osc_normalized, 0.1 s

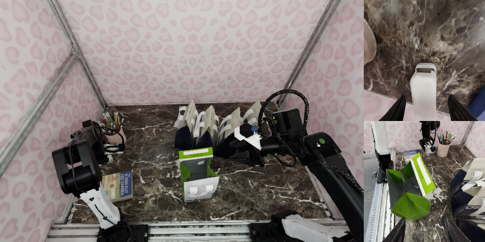R 199 -111 329, 17 84 -51, 98 -19 0, 49. L 336 463 46, 10 12 -99, -95 -27 -13, 58. Camera -115 56 879, 63 1 -77, -1 -100 -2

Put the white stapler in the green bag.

[0.000, 0.000, 0.000, 0.000, 0.000, 0.000, -0.11, 0.004, 0.000, -0.013, 0.003, -0.002, -0.001, -0.31]
